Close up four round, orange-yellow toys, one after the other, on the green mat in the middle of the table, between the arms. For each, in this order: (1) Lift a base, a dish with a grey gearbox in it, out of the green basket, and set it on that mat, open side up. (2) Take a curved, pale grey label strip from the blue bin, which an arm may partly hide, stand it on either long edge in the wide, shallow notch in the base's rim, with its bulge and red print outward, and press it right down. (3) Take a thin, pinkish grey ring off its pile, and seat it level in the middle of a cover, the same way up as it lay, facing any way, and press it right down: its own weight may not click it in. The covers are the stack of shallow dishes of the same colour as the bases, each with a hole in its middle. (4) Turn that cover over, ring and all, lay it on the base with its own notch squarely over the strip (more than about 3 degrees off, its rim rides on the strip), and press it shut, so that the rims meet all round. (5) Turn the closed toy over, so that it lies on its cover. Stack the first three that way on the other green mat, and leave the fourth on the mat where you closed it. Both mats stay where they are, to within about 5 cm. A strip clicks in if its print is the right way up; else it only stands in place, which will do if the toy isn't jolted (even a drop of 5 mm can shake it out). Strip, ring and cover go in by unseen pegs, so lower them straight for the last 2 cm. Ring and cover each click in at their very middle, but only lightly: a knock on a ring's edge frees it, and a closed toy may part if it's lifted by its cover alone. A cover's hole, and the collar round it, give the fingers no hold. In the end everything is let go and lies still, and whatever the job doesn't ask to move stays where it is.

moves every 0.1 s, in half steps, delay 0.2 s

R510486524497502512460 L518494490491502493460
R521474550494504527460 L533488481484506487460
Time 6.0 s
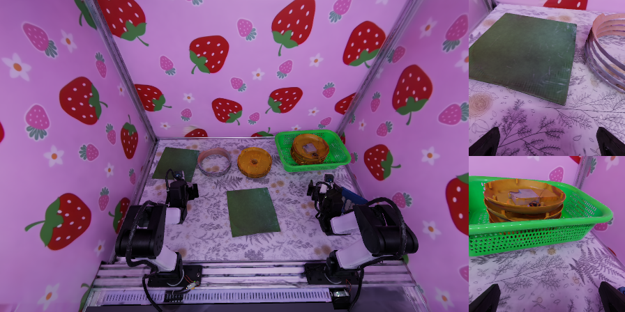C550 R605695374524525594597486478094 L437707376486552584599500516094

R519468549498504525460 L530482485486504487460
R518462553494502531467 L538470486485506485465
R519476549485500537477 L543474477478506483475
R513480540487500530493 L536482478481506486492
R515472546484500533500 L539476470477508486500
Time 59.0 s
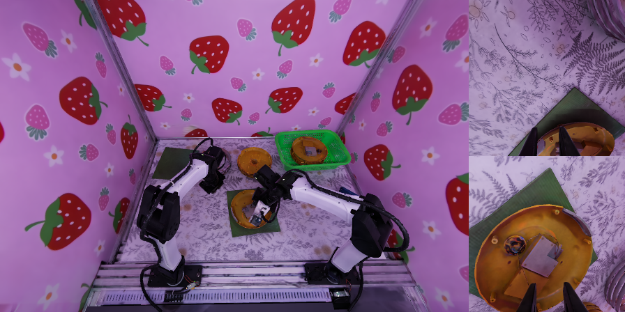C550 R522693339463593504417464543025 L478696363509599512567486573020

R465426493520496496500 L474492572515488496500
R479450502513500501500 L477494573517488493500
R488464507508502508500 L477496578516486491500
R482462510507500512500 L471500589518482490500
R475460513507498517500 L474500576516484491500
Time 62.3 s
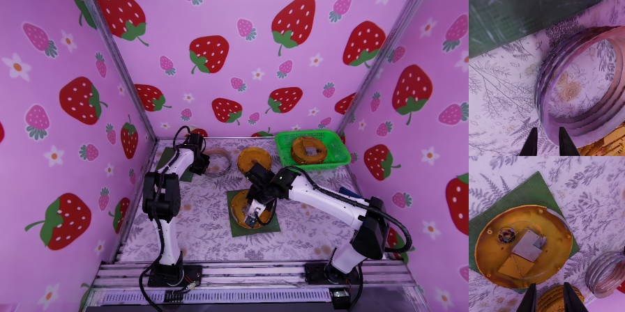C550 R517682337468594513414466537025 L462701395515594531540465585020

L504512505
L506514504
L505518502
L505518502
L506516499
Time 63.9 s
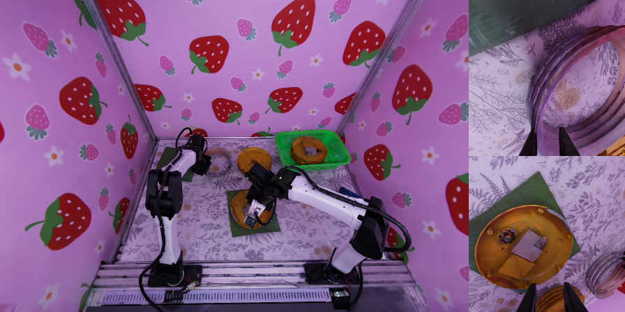C550 R517682337469594513414466537025 L463705398515593533541464584020

L499502498
L498498501
hold
L498498501499500503485
L498498501499500503485
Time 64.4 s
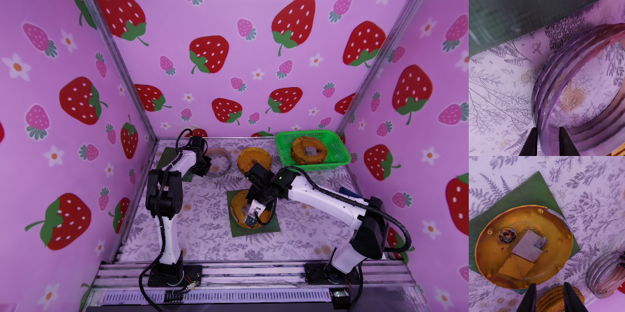C550 R517682337469594513414466537025 L463706397515594531540465585020

L498498501499500503494
hold
hold
hold
hold
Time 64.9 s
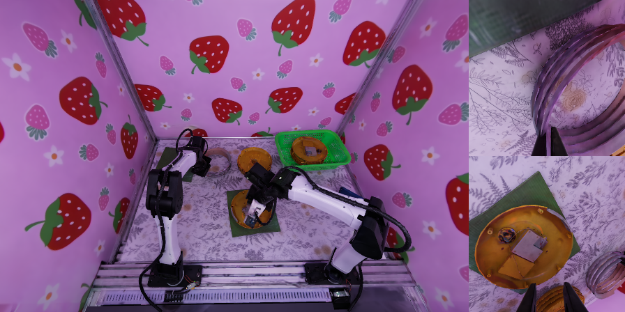C550 R517682337469594513414466537025 L463706397514594531541466585004

hold
hold
hold
L501472502
L501444502
L504430494502506499500
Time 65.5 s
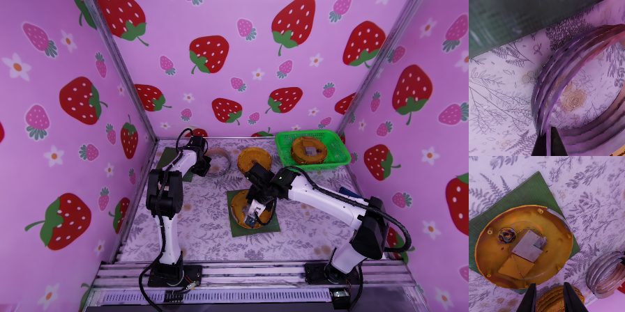C550 R517682337469594513414466537025 L463706397514594530541467585004

L505430482500512500500
L511446460496528502500
L517448449497542503500
L524448444501552502500
L529446442504558498500
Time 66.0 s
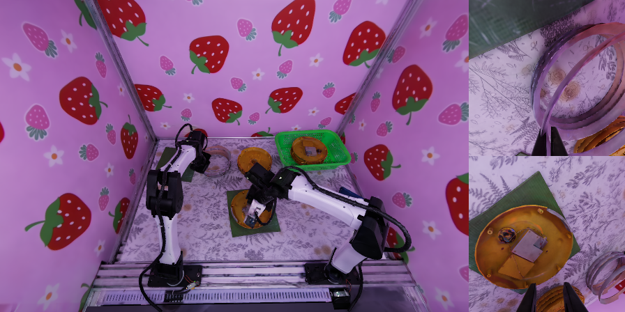C550 R517682337469594513414466537026 L462699396513595527546470584004

L530452439506560498500
L528464434503562497500
L528472434502562495500
L529474435504562494500
L528474438506564493500
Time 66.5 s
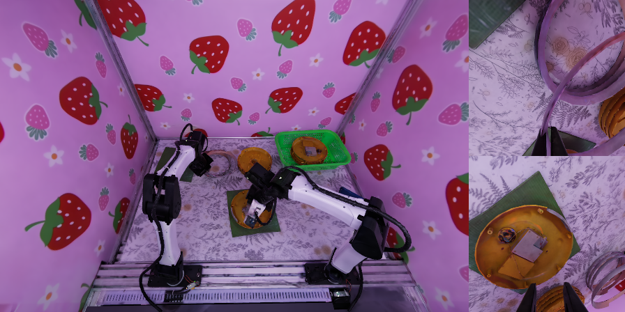C550 R517682337469594513414466537026 L466694387519596520570472565004

L529474440508564492500
L529472446508564492500
L527474447508564492500
L528476449506564493500
L525478448505564491500
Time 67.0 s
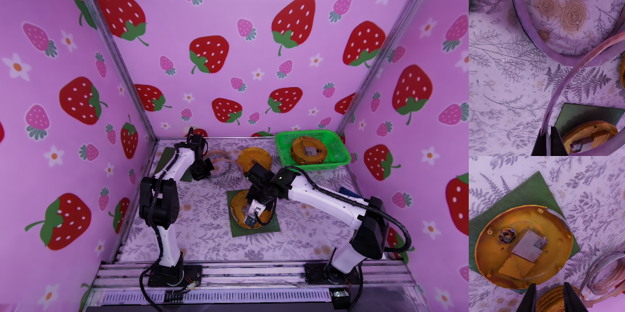C550 R517682337469594513414466537026 L469694378525596512589472537004

L525478448503562492500
L524476448503562492500
L524476450503562492500
L526476454503562492500
L527474458502562490500
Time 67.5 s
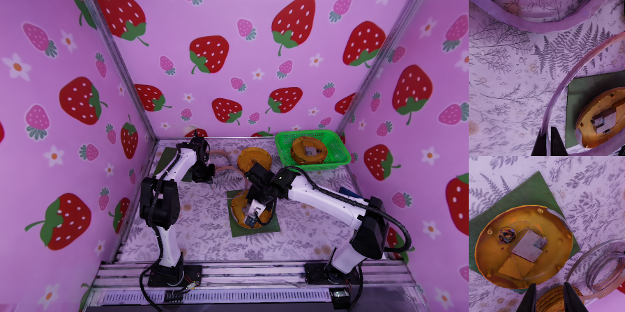C550 R517682337469594513414466537026 L472693371528596503596472508004

L526476460502562490500
L521480469502546490500
L520488470498542490500
L518492471496538491500
L520492472496538491500
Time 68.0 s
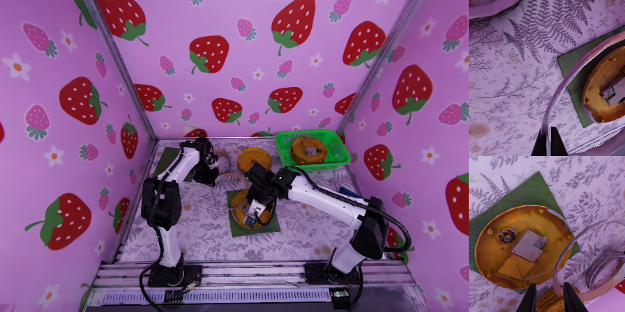C550 R517682337469594513414466537026 L475691365527596493592472472004

L520494472495538489500
L520494472493538490500
L520494472493536490500
L519492472495530489500
L514492477495522489500
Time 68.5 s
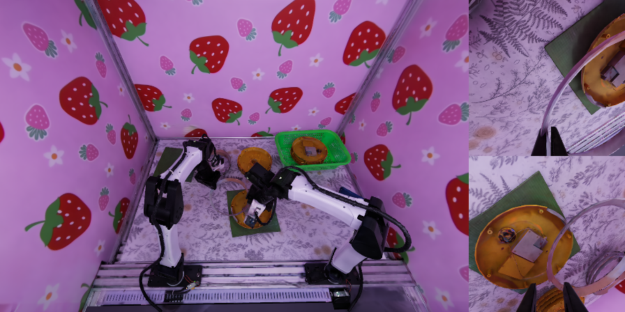C550 R517682337469594513414466537026 L477691362526596486584471454004

L512492482496512491500
L512492486496508491500
L510492489496504491500
L511492491496504491500
L511492491496502491500
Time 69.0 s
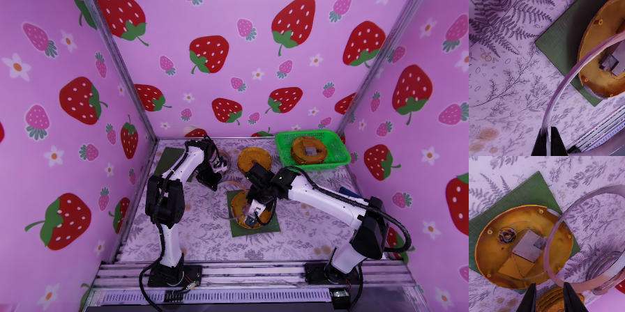C550 R517682337469594513414466537026 L477691360525595483579470446004

L509492492497502493500
L508496494498502494500
L505496496
hold
hold
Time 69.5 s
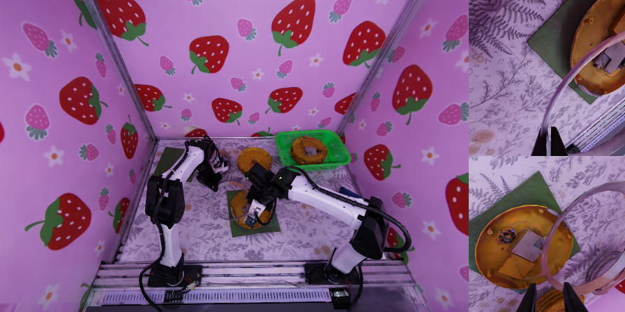C550 R517682337469594513414466537026 L479691359528594481577466446004

hold
hold
R495512498500508500500
R491524495500512500500
R488530497500516500500
R487536495500512500500
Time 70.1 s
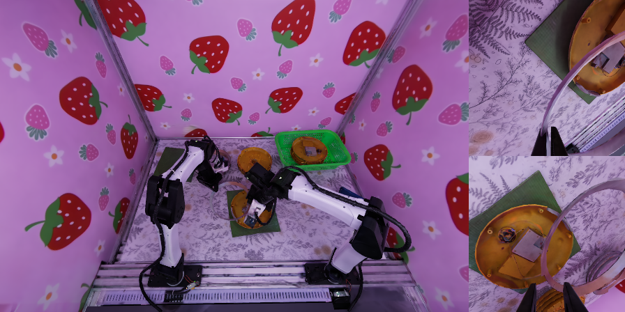C550 R517682337469594514414466538026 L479690359528594480576465445004

R486534497498510501500
R488528498498508501500
R489528500
R491528499
R490528498
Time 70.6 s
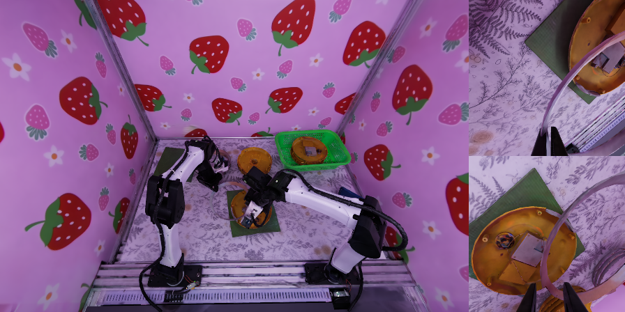C550 R516686337470594515417467544026 L479690359528594480576465445004

R492526497
R491522495
R493518494
R495518493
R495518493
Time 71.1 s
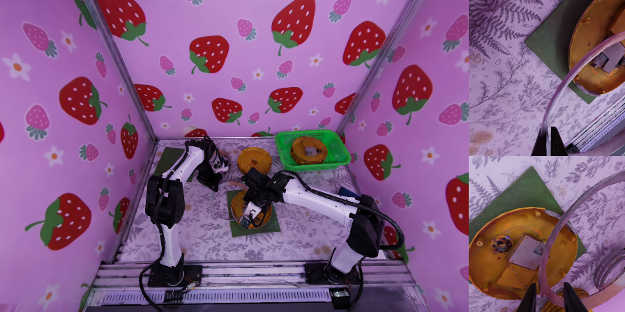C550 R515688338470594515417466545026 L479690359528594480576465445004

R497518493
R497516493
R497516493
R498512494
R497506499
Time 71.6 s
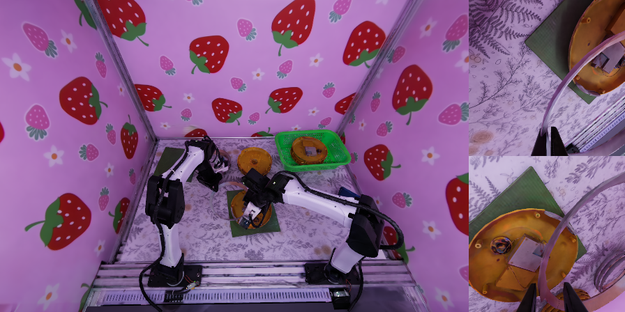C550 R514689338470594515417466545026 L479690359528594480576465445004

hold
hold
hold
R502502499500500500480
R502502499500500500480
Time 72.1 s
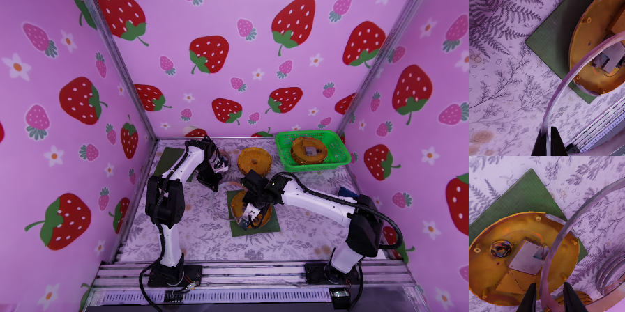C550 R514690337470594515417466545026 L479691359528594480576466445004

R502500499500500500491
hold
hold
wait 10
L500500500500498500512
L500500500500498500512
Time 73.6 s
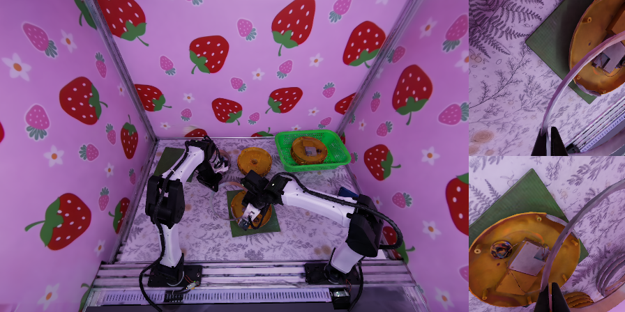C550 R514690337470594515417466545004 L479691359528594480576466445004

L500500500500500500508
hold
hold
hold
L497486503
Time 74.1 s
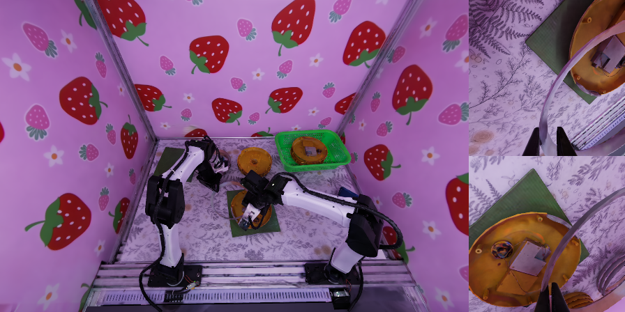C550 R514691337470594515417467545003 L479691359528594480576466445016

L492472506
L495466513500494500512
L498472516496488502512
L509490527492472501507
L521506539490460502500
L531524547488450503500
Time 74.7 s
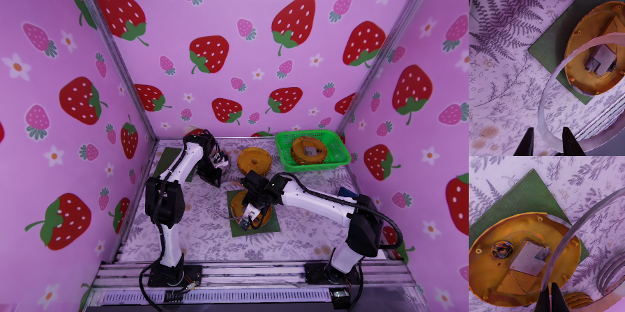C550 R514691337470594515417467545003 L480683362529595486577468445027

L537532551488444503500
L543532555492442501500
L545528559494440501500
R519484483499508498500 L544530562496440500500
R540468467498514496500 L542534562496438502500
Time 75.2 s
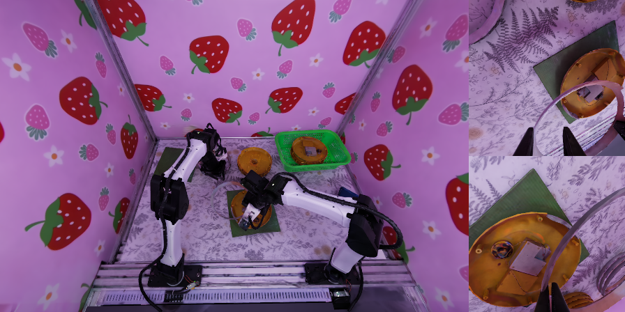C550 R514691337470594515417467545003 L485682370532595493590468471028

R539472468497514497500 L529536546496454502500
R544464466495516498500 L528538549497454503500
R549466466493522499500 L529542553497450503500
R553454471494524496500 L538548562499444503500
R550438480497526497500 L543552564498442501500
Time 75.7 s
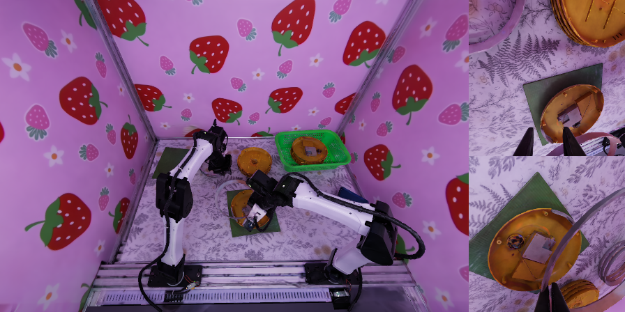C550 R519684334470594518421465550003 L491683377534594502594466497028

R536428502500526496500 L542554567500440500500
R522426517503526497500 L537550567502442499500
R514444518503520497500 L526544556503452501500
R513476510499512494500 L526544554503454501500
R511500504497508493500 L523544553503458501500
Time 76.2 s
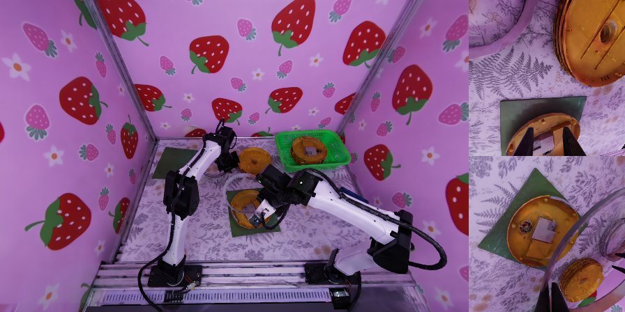C550 R526669332472593523430464561003 L500689386532594512589465529028

R504508505497504493500 L524546551502460499500
R499506507 L515544539501470502500
R495504509 L513540536501472502500
R493502509 L512536534501476502500
R492502508 L512536534503478501500
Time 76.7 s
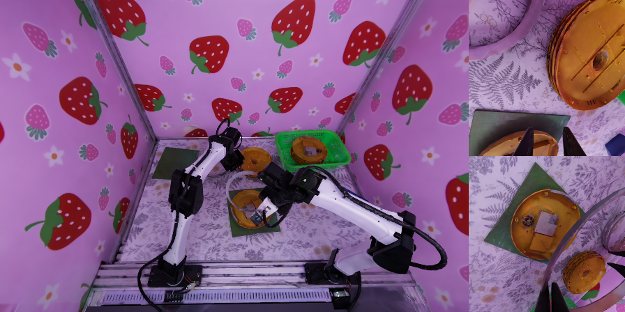C550 R529667332475594523431466564003 L505692392531593519580464548028

R495502504 L512540532501480502500
L511542530502480504500
L511544530502480504500
L509542527502482504500
L506538524502486504500
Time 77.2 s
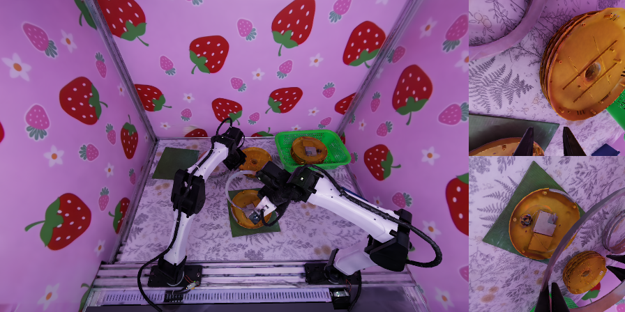C550 R528668333476594523431466564003 L507692395530592524573462556028

L502536521500490504500
L499534518501494506500
L498534516501496506500
L497536514501496506500
L499536513501498506500
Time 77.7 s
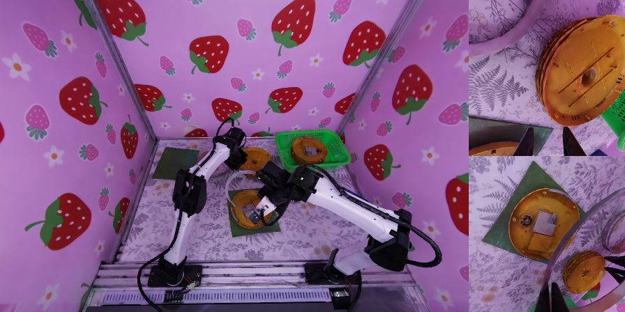C550 R528667333476594523431466564003 L508693396530592526570461560028

L498532512498498505500
L501522506
L500508504
L501494502
L500492500
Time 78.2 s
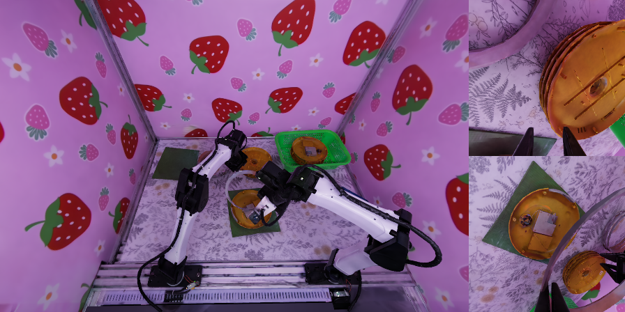C550 R528667333476594523431466564003 L508698398527593525570463561028

L500492500
L500494500
L500494500
L501494497
L499496498
L499496498
L501496497
L501496497
L503510501501500497500
L506520504502500495500
L507526506
L509526505
L510520509
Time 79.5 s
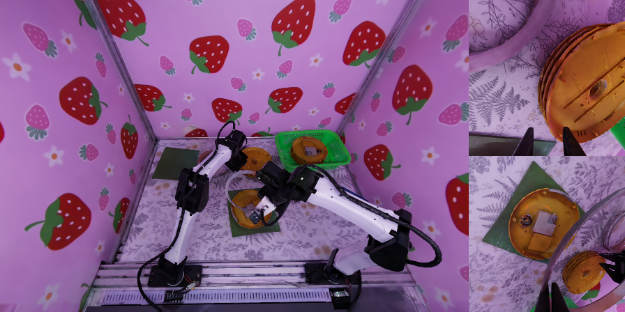C550 R528667333476594523431466564003 L508700398527593526570463561028

L509522505
L507530501
L508538499
L508540499
L507542497495500498500
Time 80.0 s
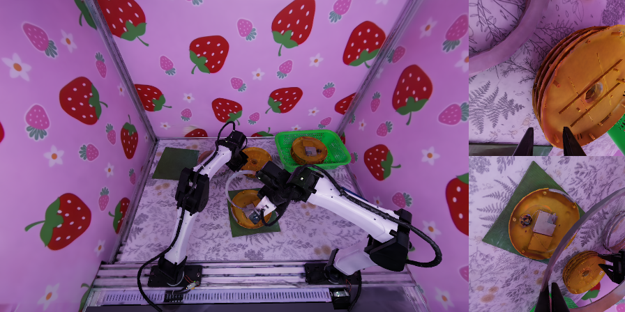C550 R528667333476594523431466564003 L509700400529591529569459560028

L505544496493500499500
L504544494493500499500
L503538497494500501500
L502538495494500501500
L502538495492502501500
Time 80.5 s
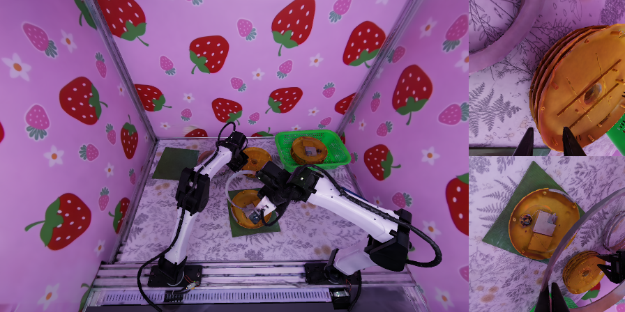C550 R528667333476594523431466564003 L510701401530591530568458560028

L502538495492502501500
L501534493492502501500
L500520496
L499504498
hold
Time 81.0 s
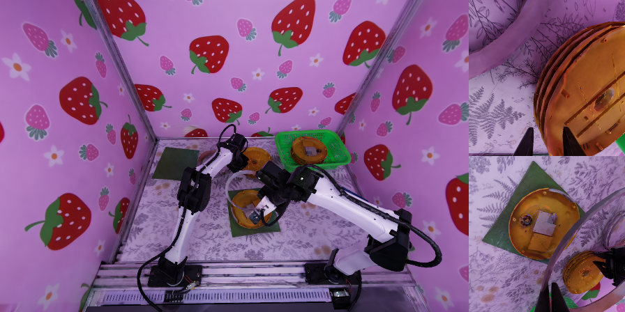C550 R528667333476594523431466564003 L510706400529592527569460561028

hold
hold
L498498501502500499472
L498498501502500499472
L498498501500500500490
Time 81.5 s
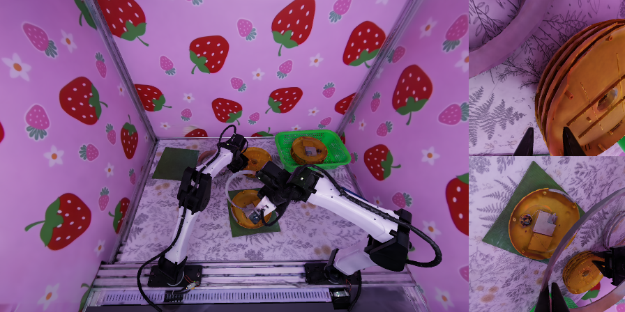C550 R528667333476594523431466564003 L510706400530592526569460561019

L495500493
L496498495
L496498495
L494498496
L496498495
L497498497
L497496497
L497496499
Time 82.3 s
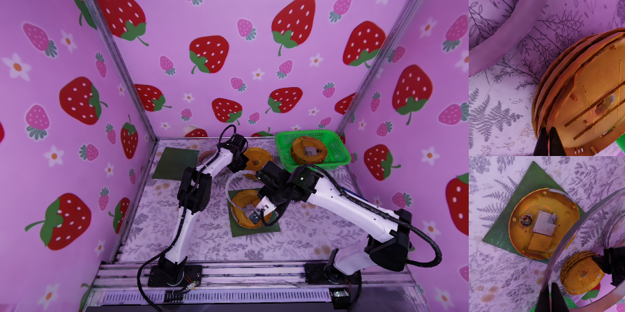C550 R528667333476594523431466564003 L511706400531591527568459560002

hold
L499496503
L500496504
L500496504
L502496504
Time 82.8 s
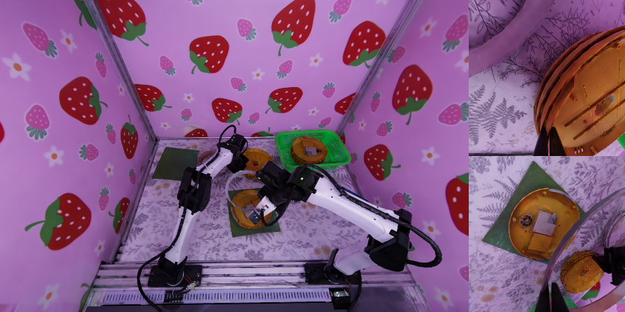C550 R528667333476594523431466564003 L510706399530592525569461561002

L502496504
L502498504
L500496504
L496476502
L494454496
L476436475493502499498
L463420455486504497498
L452414440484508494498
L447412432485512491498
L451418432488514488498
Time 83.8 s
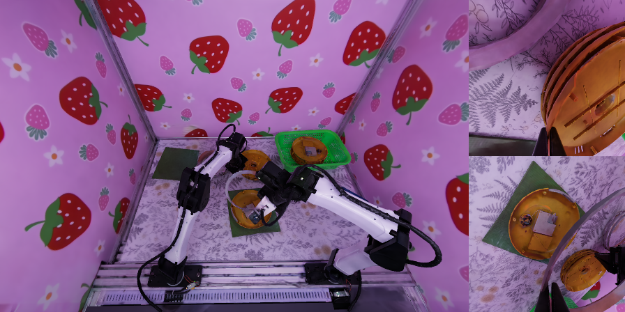C550 R528667333476594523431466564003 L507702395526595519570468563003

L457434425490518487498
L463446420494518485498
L466452421496518486498
L470448421502514484498
L476446425508512483498
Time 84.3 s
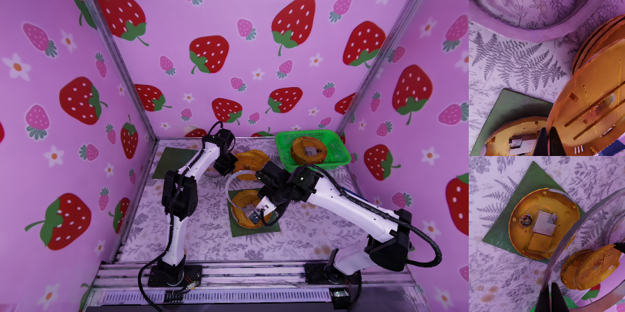C550 R528667333476594523431466564003 L496691384528595511573471562003

L482450427508508483498
L500458428513508484498
L515466428515508485498
L524476429515510485498
L537478430517512484498
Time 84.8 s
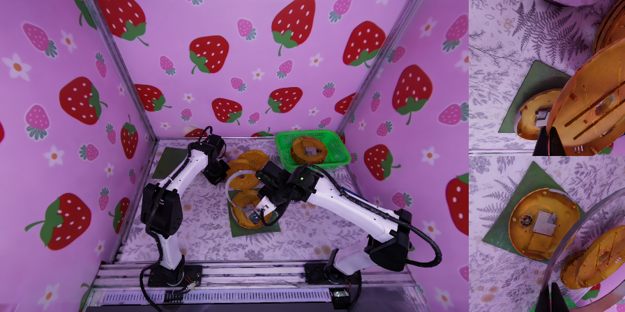C550 R528667333476594523431466564003 L488683365531595509575470559003

L545482433520512485498
L543486442518510486498
R491496508502502506500 L536482443513510486498
R488496507503500507500 L528478453509506485498
R486496508503500507500 L522478460507504486498
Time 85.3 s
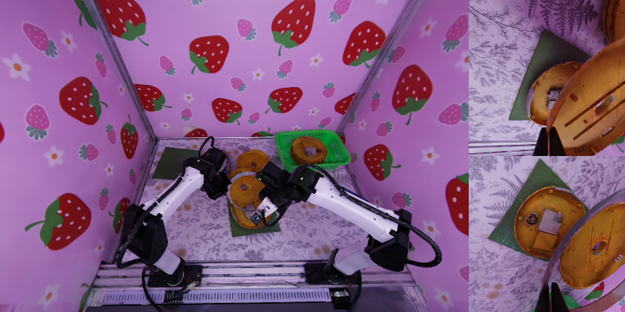C550 R530668332479595522431469565003 L491682350533593513578465551003

R490498502 L519482472507502486498
L514486477503502488498
R504504494 L510488478503500488498
R508504492 L508488479502502490498
R508504492 L508488477502502490498
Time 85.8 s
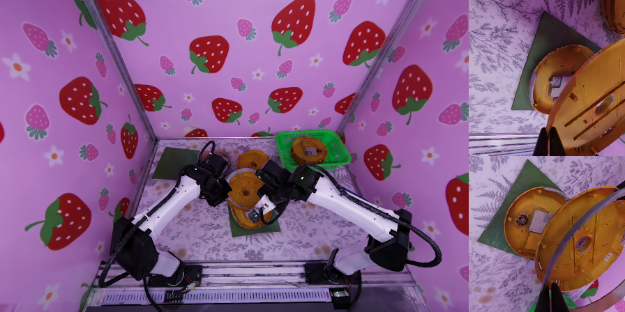C550 R527667334474593525433464565003 L492679343536592515578462549003

R508504494 L508488479502502490498
R508504494 L508490477501502491498
R508504494 L508492477501502491498
R507504495 L507492482501502491498
R505502496 L509494485501500491498
